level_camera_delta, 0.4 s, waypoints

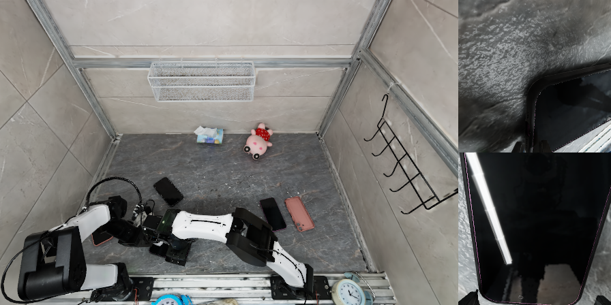R -165 858 238, 1 100 -1, 21 1 98, 78. L -309 863 260, 50 86 -13, 84 -52 -17, 13. Camera 888, 0 77 64, 100 0 0

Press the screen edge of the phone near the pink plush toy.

R503501498500506500501 L501505503501503501501
